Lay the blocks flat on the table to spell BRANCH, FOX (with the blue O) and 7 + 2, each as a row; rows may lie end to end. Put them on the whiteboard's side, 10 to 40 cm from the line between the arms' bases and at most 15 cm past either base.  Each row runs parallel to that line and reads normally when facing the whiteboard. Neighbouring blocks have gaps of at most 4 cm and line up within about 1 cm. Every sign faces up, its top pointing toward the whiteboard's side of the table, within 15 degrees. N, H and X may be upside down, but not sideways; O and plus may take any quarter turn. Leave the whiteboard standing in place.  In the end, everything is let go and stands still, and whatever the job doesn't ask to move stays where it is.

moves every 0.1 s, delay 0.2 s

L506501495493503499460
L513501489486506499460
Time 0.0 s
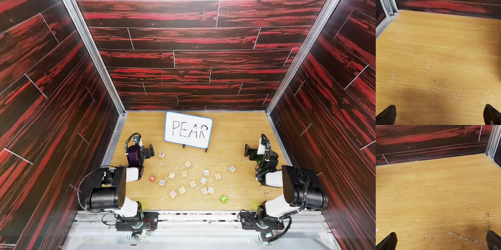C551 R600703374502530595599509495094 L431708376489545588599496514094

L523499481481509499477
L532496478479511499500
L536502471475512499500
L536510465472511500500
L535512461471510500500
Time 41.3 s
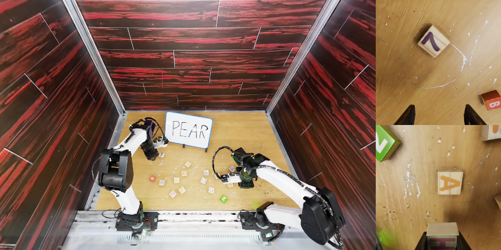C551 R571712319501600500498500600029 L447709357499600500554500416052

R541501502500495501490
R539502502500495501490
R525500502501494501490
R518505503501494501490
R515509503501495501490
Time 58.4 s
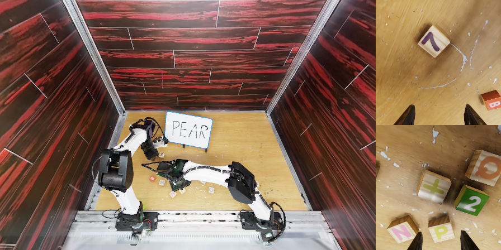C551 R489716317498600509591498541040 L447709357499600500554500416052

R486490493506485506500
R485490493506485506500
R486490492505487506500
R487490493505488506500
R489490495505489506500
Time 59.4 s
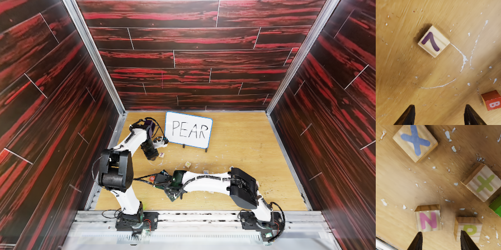C551 R483717309490598515574498567040 L447709357499600500554500416052

R492488499503496505500
R493488500502497505500
R494487499502498505500
R494487499502498505500
R495489499502498504500
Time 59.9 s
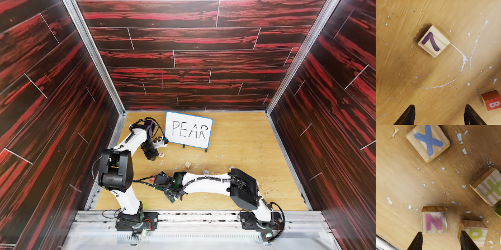C551 R482718309487598515571498571040 L447709357499600500554500416052

R496493500
hold
R500502501
R500502500
R500502500
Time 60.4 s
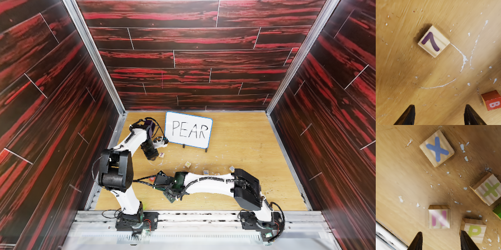C551 R480714309483597517569500572040 L447709357499600500554500416052

R500502500
R500502500
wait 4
R498506501500501499505
R495510501500501499505
R495515501
R495518501
R496517501
R497516500
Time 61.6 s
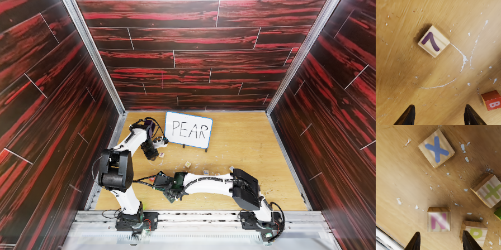C551 R480716309483597517569499572045 L447709357499600500554500416052

R500518500
R501520500
R502521499
R502518499
R502515499
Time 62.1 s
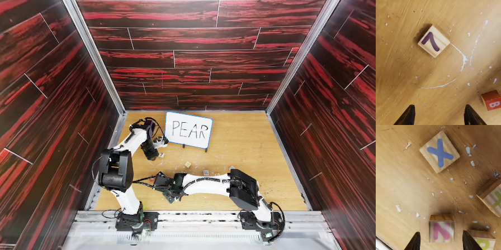C551 R479719309482597518569500572045 L447709357499600500554500416052

R502512499
R502511499
R502511499
R503511499
R503510499
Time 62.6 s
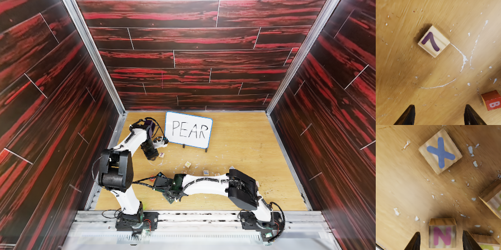C551 R478720309481597518569500572045 L447709357499600500554500416052

R502506499
R501502500
hold
hold
R500499500500500500460
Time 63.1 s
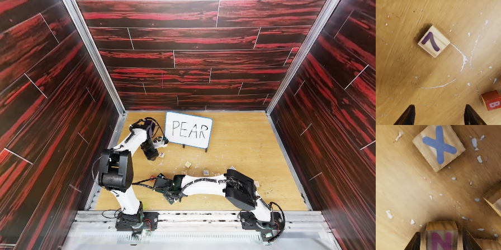C551 R479723309484597517569499572045 L447709357499600500554500416052

R500499500500500500460
R500499500500500500472
R500499500500500500471
R500499500500500500471
R500478500500503500490
R500457500500505500490
R507449502500509501490
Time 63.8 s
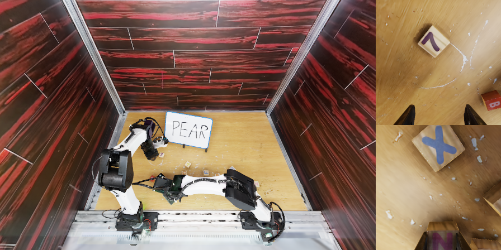C551 R479723309484597517570499572029 L447709357499600500554500416052

R515448503500513502490
R534461503500513501490
R544470506500513500490
R550480507500512500490
R537485509500510501490
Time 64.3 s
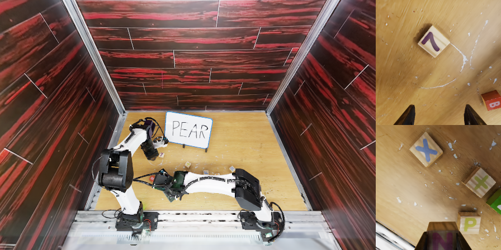C551 R483711309486597518577499564029 L447709357499600500554500416052

R535488511501510502490
R535490511501510503490
R542491511501511503490
R531489512502509504490
R529489512502509505490
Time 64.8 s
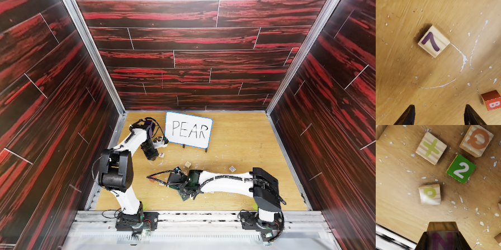C551 R503710310492598519584497554029 L447709357499600500554500416052

R531491512502509505490
R540494511502511504490
R530492510502509504490
R529492510502509504490
R531494511502509504490
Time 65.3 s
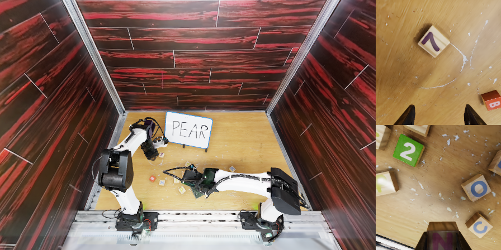C551 R518710312494598520590497544029 L447709357499600500554500416052

R541497511502511503490
R532495510502508503490
R531494509502508503490
R533496510502508503490
R542498510502510502490
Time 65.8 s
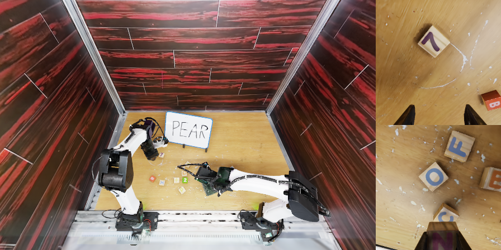C551 R531711314494598521594498534029 L447709357499600500554500416052

R533497508502507502490
R531496507502506502490
R535497507501506501490
R543499508501507501490
R534497505501505501490
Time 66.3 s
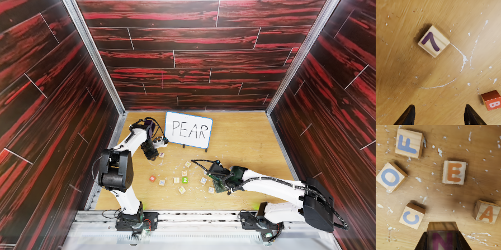C551 R544711317496597523597499522029 L447709357499600500554500416052

R533500503500504501490
R536502502499504500490
R543504503499506500490
R532502501
R524507500499502501490
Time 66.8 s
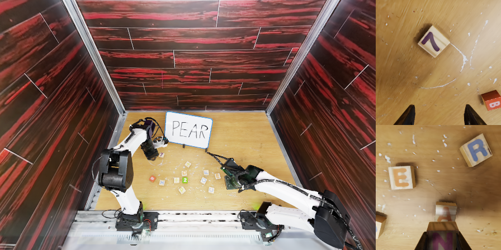C551 R560712320499597525600499509029 L447709357499600500554500416052

R519511499498502501490
R518513500499504501490
R510507502500503503490
R502506503502500504490
R498507504502499504490
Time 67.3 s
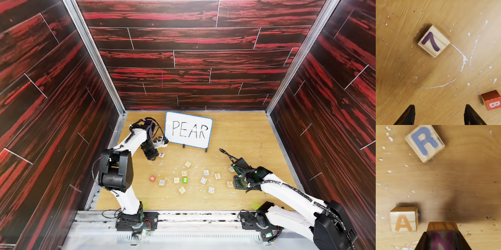C551 R571717320503597522600497500029 L447709357499600500554500416052

R497508503502498503490
R497507503502499503490
R496507504502499503490
R497508503501499503490
R497508503
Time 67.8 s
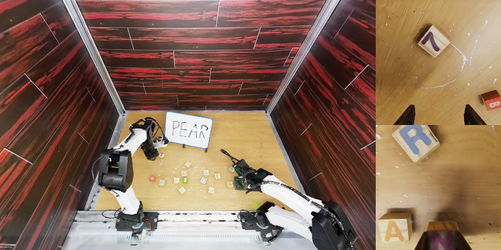C551 R572721320502597523600498499029 L447709357499600500554500416052

R497505503
R497502503
R497500502
R498500501
hold
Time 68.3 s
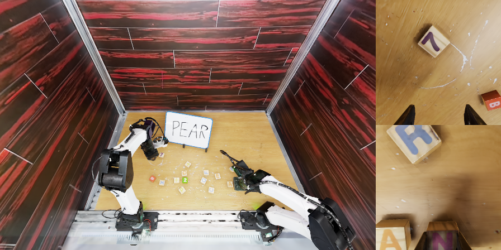C551 R571723321502597524600498499029 L447709357499600500554500416052

hold
hold
hold
hold
hold
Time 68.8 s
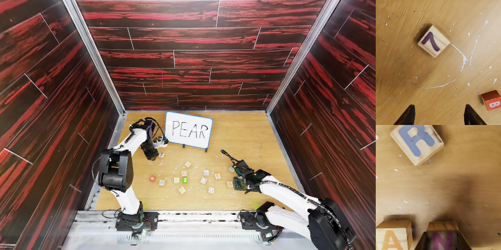C551 R571723321500597524600500500029 L447709357499600500554500416052

hold
hold
R500500499500500500514
R500500500500500499512
R500500500500500499511
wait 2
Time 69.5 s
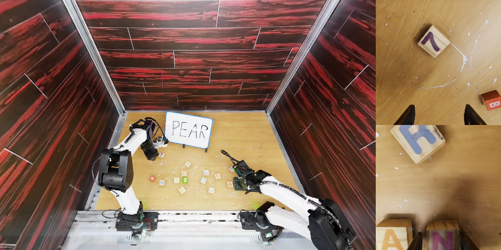C551 R571723321500597524600500500041 L447709357499600500554500416052

hold
R501484501499497499500
R501468501498494499500
R499465505496487499511
R498470508494482500511
R498483512489478498506
R496490517487475497500
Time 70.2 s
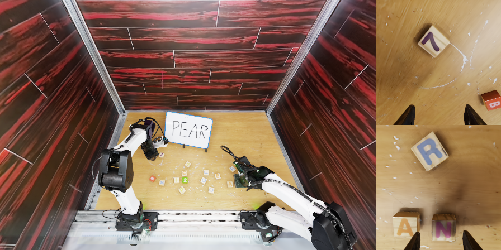C551 R570715323498597524600500506048 L447709357499600500554500416052

R492492525489474498500
R491493528491474499500
R493495518494480500500
R494497516494482500500
R495499514494483500500
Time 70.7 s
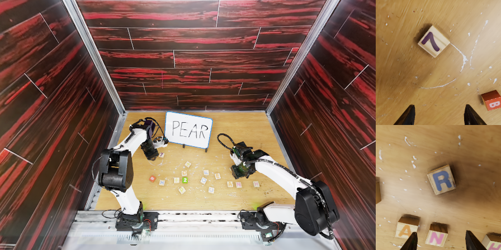C551 R569712334499600510594498533051 L447709357499600500554500416052

R495500517494484499500
R496500513495487500500
R496500510496489500500
R497500507496491500500
R497501507496491500500
